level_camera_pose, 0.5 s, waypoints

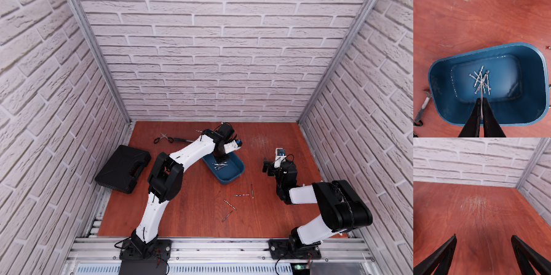R 365 791 503, 8 36 93, 99 -10 -5, 89. L 90 777 508, 23 94 26, 40 15 -91, 2. Camera 882, 1 77 64, 100 -1 0
R591698376508536593599490495089 L522694377523594526540515409002

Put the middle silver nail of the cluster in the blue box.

L523695377522594527541516410000
